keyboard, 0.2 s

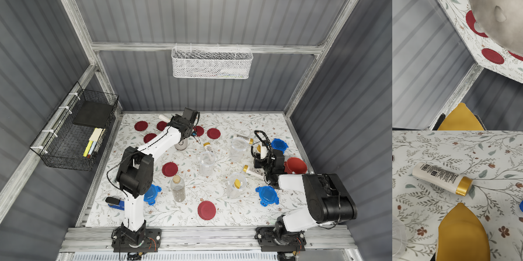R 341 826 506, -7 52 85, 100 1 8, 25. L -122 698 619, -45 51 73, -44 59 -68, 25. Camera 893, 1 78 63, 100 -1 0

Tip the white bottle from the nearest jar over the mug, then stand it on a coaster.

R> s1 x11 L> x11
